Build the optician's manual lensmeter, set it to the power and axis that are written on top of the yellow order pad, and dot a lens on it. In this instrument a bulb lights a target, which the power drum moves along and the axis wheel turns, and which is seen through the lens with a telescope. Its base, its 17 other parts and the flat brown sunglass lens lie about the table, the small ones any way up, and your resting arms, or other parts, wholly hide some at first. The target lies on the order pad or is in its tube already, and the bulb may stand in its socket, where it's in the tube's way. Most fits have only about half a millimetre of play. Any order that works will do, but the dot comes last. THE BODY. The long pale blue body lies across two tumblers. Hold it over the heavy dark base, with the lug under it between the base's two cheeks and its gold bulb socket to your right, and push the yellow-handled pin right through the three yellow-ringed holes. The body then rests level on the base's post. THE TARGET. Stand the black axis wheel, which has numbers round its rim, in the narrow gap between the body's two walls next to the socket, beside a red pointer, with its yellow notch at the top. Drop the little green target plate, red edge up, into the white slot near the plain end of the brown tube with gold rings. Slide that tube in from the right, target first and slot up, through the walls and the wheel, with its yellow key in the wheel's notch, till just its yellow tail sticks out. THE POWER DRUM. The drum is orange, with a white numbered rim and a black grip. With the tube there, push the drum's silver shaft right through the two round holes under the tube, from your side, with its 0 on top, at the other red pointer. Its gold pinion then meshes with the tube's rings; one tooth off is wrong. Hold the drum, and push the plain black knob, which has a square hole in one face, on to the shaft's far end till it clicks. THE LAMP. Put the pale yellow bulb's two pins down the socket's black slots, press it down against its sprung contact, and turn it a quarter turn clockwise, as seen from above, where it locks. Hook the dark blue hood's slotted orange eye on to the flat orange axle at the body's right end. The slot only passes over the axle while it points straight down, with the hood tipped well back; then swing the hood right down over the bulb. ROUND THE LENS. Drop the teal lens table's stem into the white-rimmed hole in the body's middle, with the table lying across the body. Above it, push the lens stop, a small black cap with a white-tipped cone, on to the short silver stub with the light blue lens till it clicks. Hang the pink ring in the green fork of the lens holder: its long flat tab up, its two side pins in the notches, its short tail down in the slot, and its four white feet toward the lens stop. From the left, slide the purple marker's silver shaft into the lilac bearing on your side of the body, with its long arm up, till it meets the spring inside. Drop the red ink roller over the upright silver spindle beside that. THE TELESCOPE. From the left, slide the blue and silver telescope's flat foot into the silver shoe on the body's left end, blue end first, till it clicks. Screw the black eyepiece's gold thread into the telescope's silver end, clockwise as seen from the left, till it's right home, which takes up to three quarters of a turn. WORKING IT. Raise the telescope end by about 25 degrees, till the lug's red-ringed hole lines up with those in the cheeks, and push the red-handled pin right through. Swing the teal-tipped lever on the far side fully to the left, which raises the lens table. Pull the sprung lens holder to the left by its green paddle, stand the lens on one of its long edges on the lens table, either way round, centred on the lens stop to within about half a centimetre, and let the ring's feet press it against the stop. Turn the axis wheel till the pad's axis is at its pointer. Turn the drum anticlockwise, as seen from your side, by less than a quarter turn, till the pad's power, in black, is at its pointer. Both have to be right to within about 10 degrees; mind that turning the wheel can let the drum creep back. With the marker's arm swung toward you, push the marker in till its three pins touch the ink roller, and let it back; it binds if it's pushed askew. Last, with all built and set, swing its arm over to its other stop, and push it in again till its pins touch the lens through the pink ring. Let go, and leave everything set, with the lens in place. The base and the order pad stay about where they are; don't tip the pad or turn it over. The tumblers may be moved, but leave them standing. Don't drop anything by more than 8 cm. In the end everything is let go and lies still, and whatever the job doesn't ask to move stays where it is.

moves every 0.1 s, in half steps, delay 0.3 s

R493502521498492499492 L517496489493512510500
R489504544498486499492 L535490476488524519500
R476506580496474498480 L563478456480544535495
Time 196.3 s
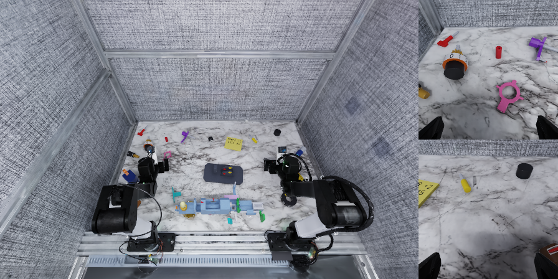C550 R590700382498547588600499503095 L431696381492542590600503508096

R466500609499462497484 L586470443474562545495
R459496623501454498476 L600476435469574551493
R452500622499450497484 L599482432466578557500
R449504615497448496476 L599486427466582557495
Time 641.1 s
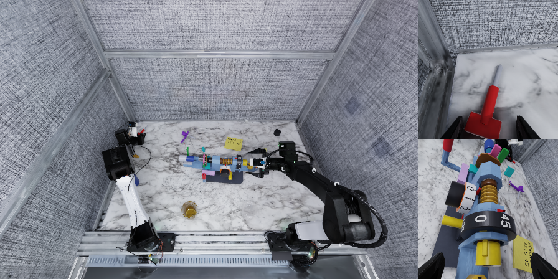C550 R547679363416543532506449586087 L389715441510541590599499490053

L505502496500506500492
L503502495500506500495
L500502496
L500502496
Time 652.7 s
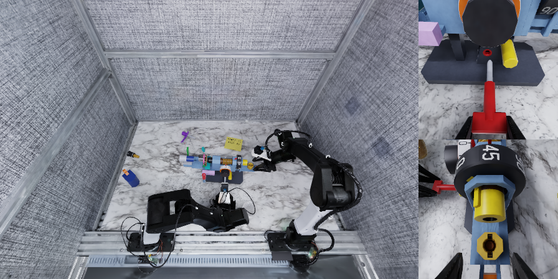C550 R557688365426567505507500600050 L521708338509544590600495492033

hold
hold
hold
hold
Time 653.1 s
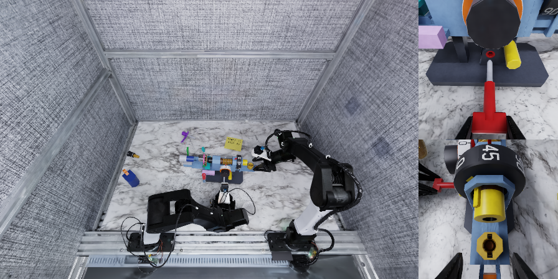C550 R557688365426567505507500600050 L520707339508542590600498493033

R492504503
R486508502
R486508502
R485512499
R482516495
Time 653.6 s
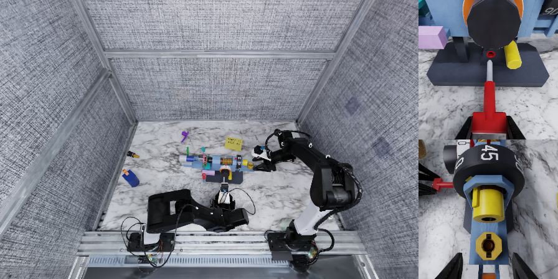C550 R557688365426567506508499600050 L520707339507542590600498493033

R483518493
R482522491494500499500
R481524488493500501500
R485524485491500500500
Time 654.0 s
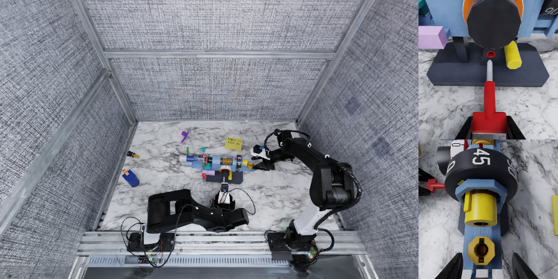C550 R556688367426567508508497600050 L520707339507542590600498493033

R490520486491500500500
R491516486492502498500
R492514485494502499500
R492514485494500499500
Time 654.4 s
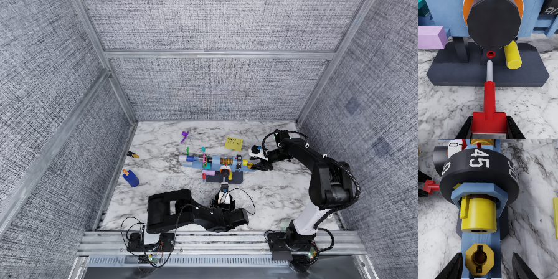C550 R554690368426567508507496600050 L520707339507542590600498493033

R495512484494500499500
R497506489
R497504492
R500502496
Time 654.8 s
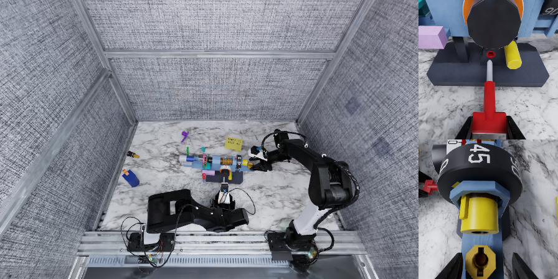C550 R554691367426567507507498600050 L520707339507542590600498493033

hold
hold
hold
R502498501501500498465
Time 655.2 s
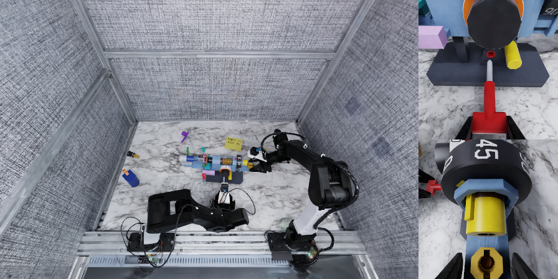C550 R553692366426567505507500600050 L520707339507542590600498493033

R500498500501500498465
R502498501501500498481
R502498501501500498487
R502498501501500498487
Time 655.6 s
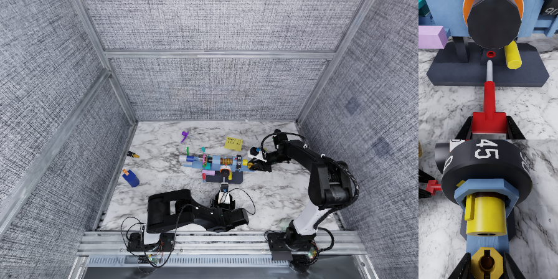C550 R553692366426567505507500600030 L520707339507542590600498493033

R502498501501500498487
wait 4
R503500504503500511490 L501500503
R503502506505500521490 L503500504
R504508505506500528490 L503500506
R504512505506498532490 L503500508501500498490
R504514505507498535490 L503498508
R503516506506498537490 L502498510
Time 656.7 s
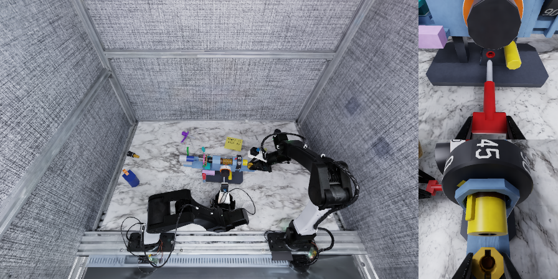C550 R553692366425566506508500600028 L520707339508542590600497493033

R504518505505498539490 L500500509
R504518505504498540490 L500502509
R504520505504498540490 L499502506
R503520504505498539490 L497502505
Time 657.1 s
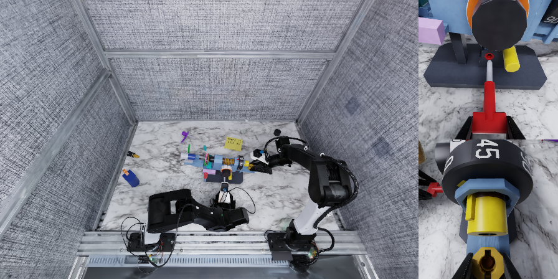C550 R554695365419558507508499600028 L521707340508542591600495493033

R503518504505500539490 L498502504
R501518503506500537490 L498502504
R501512503506500532490
R501512503504500527490
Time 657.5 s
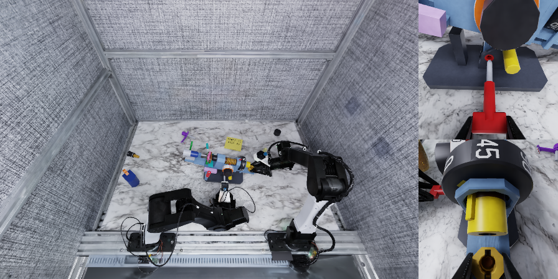C550 R555698366412547506507500600028 L521707340508541591600495493033

R501512503503500524490
R502516501501500523490
R502518501501500523490
R502516501501500521490
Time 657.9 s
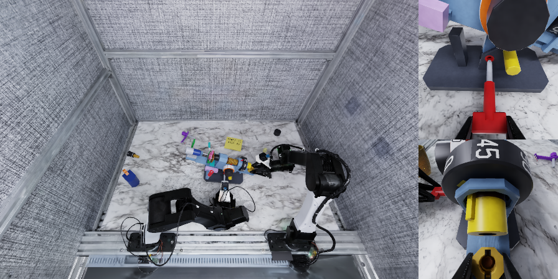C550 R556700366408539507507500600028 L521707341508541591600496493033

R500512500501500516490
R500510500502500514490
R500508500501500512490
R500508500501502512490
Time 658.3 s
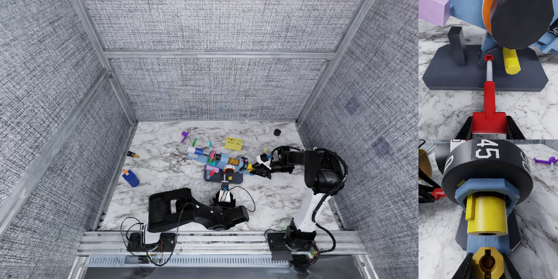C550 R556702366406534507507500600028 L521707341508542590600496493033

R500508500501500512490
R500508500501500512490
R500504500500500509490
hold
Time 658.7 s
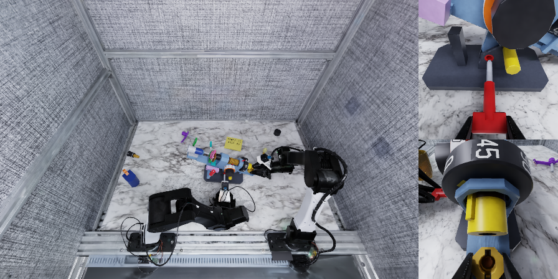C550 R556702366406533507507500600028 L521707341508542590600496493033

hold
hold
hold
hold
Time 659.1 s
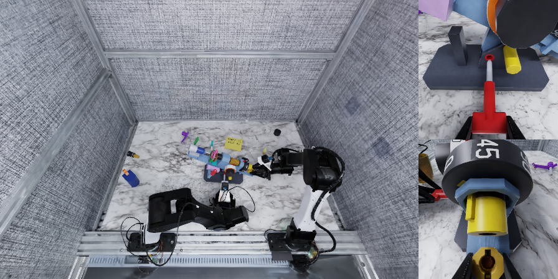C550 R556703366405529507507500600028 L521707341508542590600497493033

L501500503
hold
L502500505
L502500505
L503500504
L503502504
L503502504
L502502505
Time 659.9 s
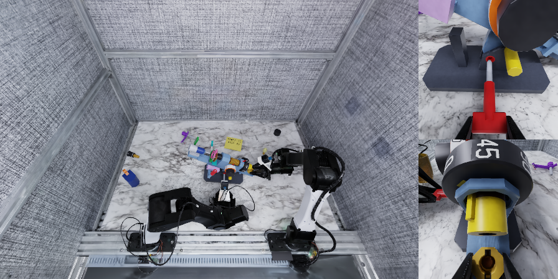C550 R556703366405529507507500600028 L521707341508542591600496493033

L502502505
L503504508
L503504508
L503504506
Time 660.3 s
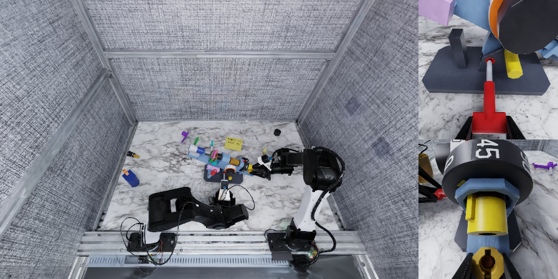C550 R556703366405529507507500600028 L521707342508542591600496493033

L503504504
hold
hold
hold
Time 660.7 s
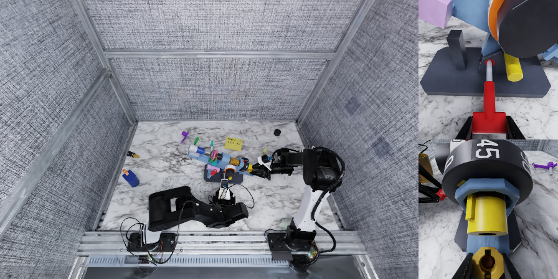C550 R556703366404529507507500600028 L521707343508542590600496493033

hold
hold
hold
L500500509
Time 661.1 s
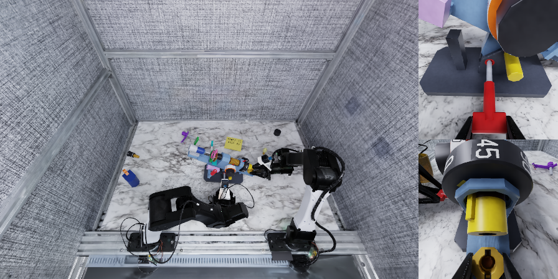C550 R556703366404529507507500600028 L521707343508542590600496493033

L502500514
L501500516
L502500514
L501500516
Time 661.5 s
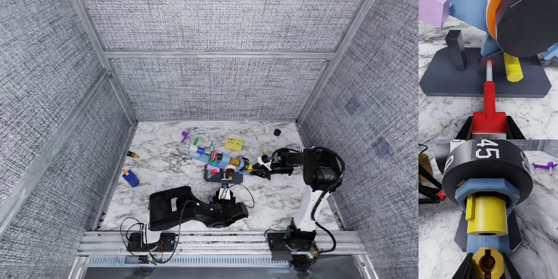C550 R556703366404529507507500600028 L521707344508542591600496493033

L501500512
L502500514
L502502514
L501500512
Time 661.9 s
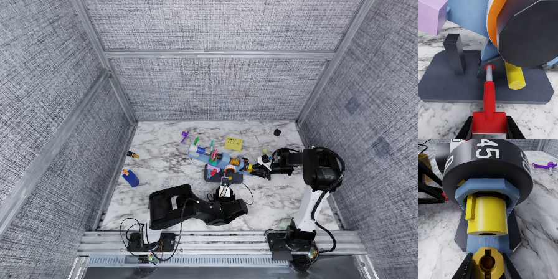C550 R556703366404529507507500600028 L521707346508542591600496493033

L501500507
hold
hold
hold
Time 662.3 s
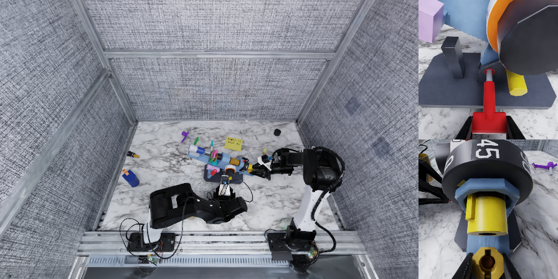C550 R556703366404529507507500600028 L521707348508542591600496493033

L502500510
L502500514
L502500514
L502500517
L502500517499502502490
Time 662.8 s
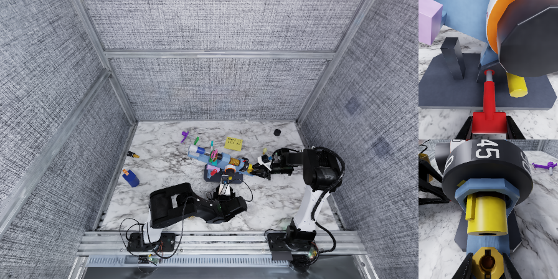C550 R556703366404529507507500600028 L521707349508542591600496493033

L502500517
L502500517
L502500513
L503500508
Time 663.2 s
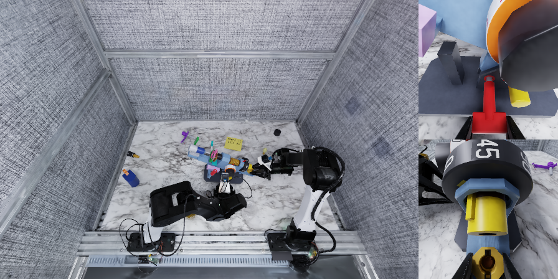C550 R556703366404529507507500600028 L522707351509542590600496492033

L502500505
hold
hold
R498496499500500496490 L503500499
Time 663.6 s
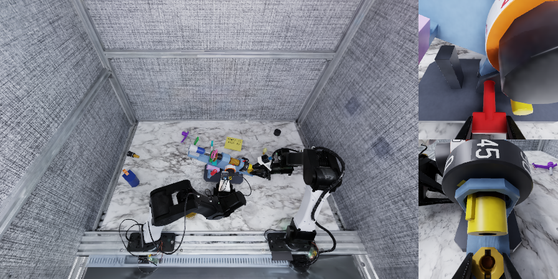C550 R556703366404529507507500600028 L522707353509542590600497492033

R496494498499500493490 L502500496
R496494498499500493517 L502500496500500500514
R498494499501500494517 L501500498500500500507
R498498499499498493513
R499512497496498491500 L504496497
R499516497496498491500 L505496496
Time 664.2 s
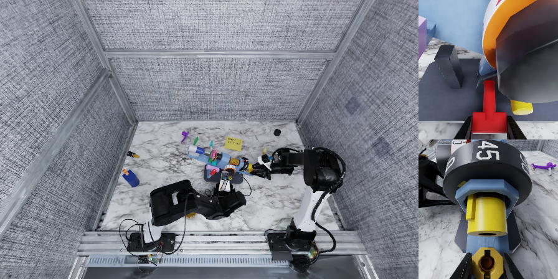C550 R556702366404528507507499600037 L522708353509542590600497492039

R501514498496500491500 L505496496
R503514499497500492500 L505496496
R503514499497500492500 L504496497
R502510501498500495500 L504496497
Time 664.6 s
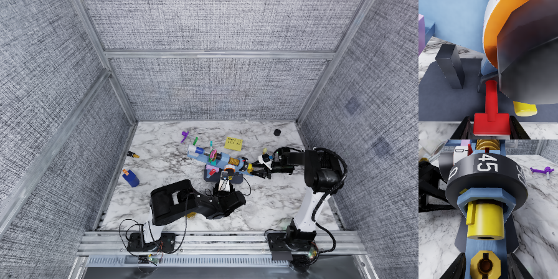C550 R556701366404528508508498600044 L521708353508542590600497492040

R502508501 L503496499
R500504500 L503496499
hold
hold
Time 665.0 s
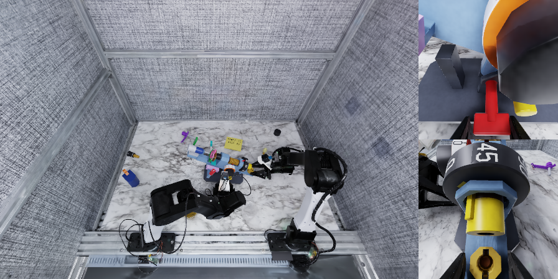C550 R556702366405531508508499600044 L521708353508542590600497492040

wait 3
R506498501 L498498490
R515496501 L498498483
R518496500 L495498470
R520498497 L490496463
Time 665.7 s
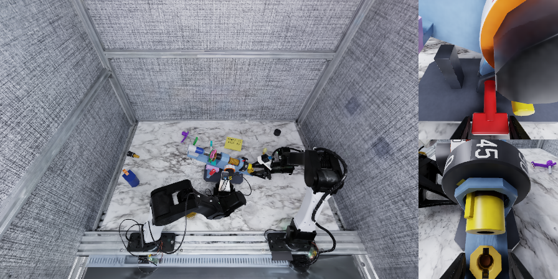C550 R556702366405531508508499600044 L522708353508542590600497492040

R520500492 L484492444
R520498492 L480488426
R518498491 L476488447
R516500490498500499500 L472492476501492503500
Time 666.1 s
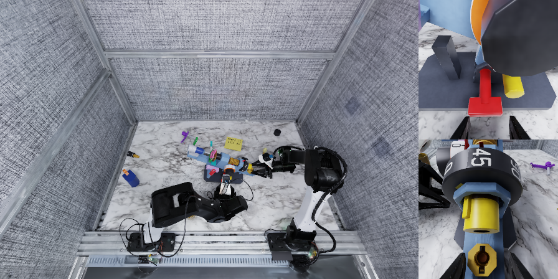C550 R558701367405531507507499600044 L523709348510543590600497491040

R514500491 L469496499503492504500
R514502491 L474496507503492504500
R514500494 L478492507504494502500
R514500494 L480494508504494502500
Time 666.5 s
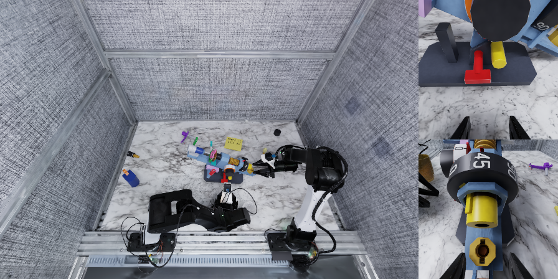C550 R560700366405531507507499600044 L524708338512543589599496489040

R528496494 L483494507
R539488495499500497500 L487498504
R554486522496496482500 L490500502
R561486539492492469500
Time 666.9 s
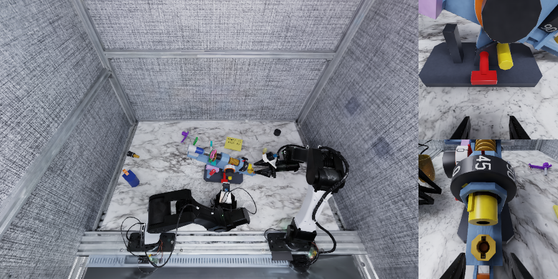C550 R561698366405531507507499600044 L522707339510542590600496491040

R562492566487490451500
R564502576482490439500
R568510581478498430500
R574516584475506426500
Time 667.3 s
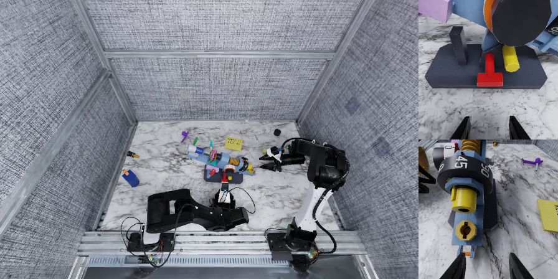C550 R570695375409540508506495600044 L521707339508542590600497492040

R576520580474516424500
R578520584477522423500
R557524546480520444500
R537526510480514465500
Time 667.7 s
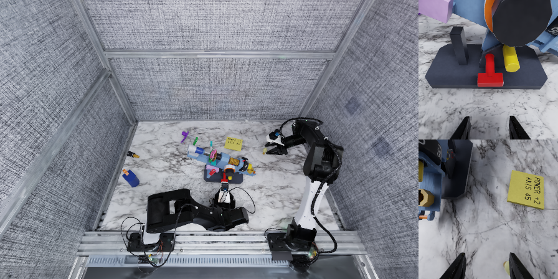C550 R581691394427568509504491600044 L520707339508542590600497492040

R520528479480510483500
R513522484487504491500
R507516490491502495500
R505514491493500496500
